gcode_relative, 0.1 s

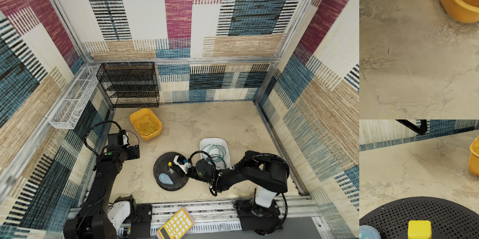R 188 98 120, 41 89 -21, 91 -42 0, 13. L 270 332 139, 55 6 -83, 10 -100 -1, 92. Camera -117 59 869, 63 -1 -78, -4 -100 -2

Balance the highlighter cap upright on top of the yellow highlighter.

T1 G91 G1 X-0.7 Y0.4 Z0.3 A0.0 B0.0 C0.0 S7.7
T2 G91 G1 X0.0 Y0.0 Z0.0 A0.0 B0.0 C0.0 S92.2
